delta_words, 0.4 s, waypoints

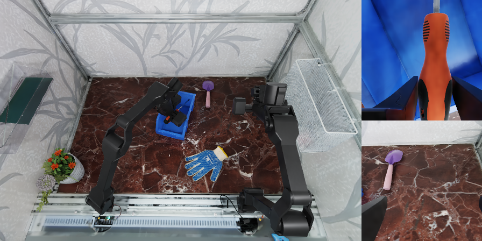R 279 616 430, 3 64 77, 100 0 -4, 86. L -65 805 475, 8 99 12, 77 1 -63, 26. Camera 908, -1 87 49, 100 1 0

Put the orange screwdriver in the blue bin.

R tipaway 0 L down 41 away 1 tipnear 6 tipleft 4 close 26
